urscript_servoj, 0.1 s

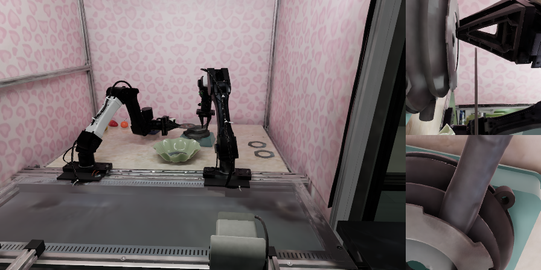R joints 16 124 108 -73 -3 12, 408 -177 97, 1 6 -100, 7 -100 -6, 19. L joints -24 137 65 78 71 -95, 369 -35 105, -9 -100 2, 0 2 100, 2. Camera -998 -292 536, 94 8 -33, 9 -100 0
servoj([0.2845, 2.1590, 1.8895, -1.2687, -0.0516, 0.2043]) # right
rq_move(202) # right
servoj([-0.4231, 2.3945, 1.1334, 1.3611, 1.2393, -1.6599]) # left
rq_move(250) # left

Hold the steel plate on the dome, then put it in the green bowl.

servoj([0.2830, 2.1667, 1.9242, -1.3277, -0.0510, 0.2026]) # right
rq_move(233) # right
servoj([-0.3456, 2.3583, 1.1152, 1.3442, 1.2868, -1.6801]) # left
rq_move(255) # left
